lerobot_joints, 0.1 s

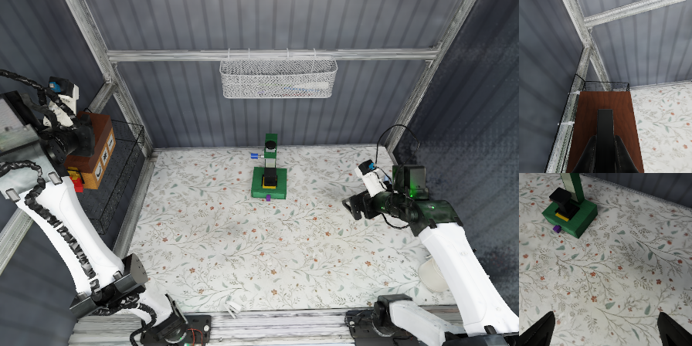R joints 2 61 62 -47 -16 -16, 296 -247 245, 64 30 -70, 42 -91 -1, 92. L joints 33 93 141 -73 20 28, 338 457 501, 89 17 -42, 5 -96 -28, 14. Camera -122 54 880, 63 -1 -77, -2 -100 -1
{"right_j1.pos": 1.9, "right_j2.pos": 61.0, "right_j3.pos": 61.8, "right_j4.pos": -47.2, "right_j5.pos": -15.6, "right_j6.pos": -16.2, "right_grip.pos": 100, "left_j1.pos": 33.4, "left_j2.pos": 93.3, "left_j3.pos": 141.0, "left_j4.pos": -73.3, "left_j5.pos": 20.3, "left_j6.pos": 27.6, "left_grip.pos": 15}

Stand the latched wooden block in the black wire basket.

{"right_j1.pos": 1.9, "right_j2.pos": 61.0, "right_j3.pos": 61.8, "right_j4.pos": -47.2, "right_j5.pos": -15.6, "right_j6.pos": -16.2, "right_grip.pos": 100, "left_j1.pos": 35.2, "left_j2.pos": 93.9, "left_j3.pos": 141.1, "left_j4.pos": -72.7, "left_j5.pos": 25.4, "left_j6.pos": 29.4, "left_grip.pos": 0}
